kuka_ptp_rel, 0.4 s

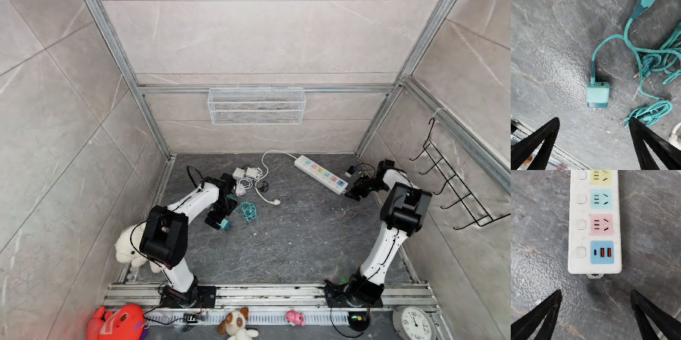R joints -25 128 97 -48 -29 -68, 460 -434 47, 36 37 -86, 71 -71 0, 92. L joints -21 99 70 -62 0 -81, 282 196 81, -3 1 -100, 86 -50 -3, 92. Camera -112 57 897, 64 0 -77, 0 -100 0

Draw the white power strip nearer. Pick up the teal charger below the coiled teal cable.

R: PTP_REL {A1 1.75, A2 1.14, A3 -0.74, A4 3.05, A5 0.08, A6 2.03}
L: PTP_REL {A1 -1.36, A2 1.33, A3 -2.98, A4 4.94, A5 -0.15, A6 -0.42}
L: GRIP(64.0)
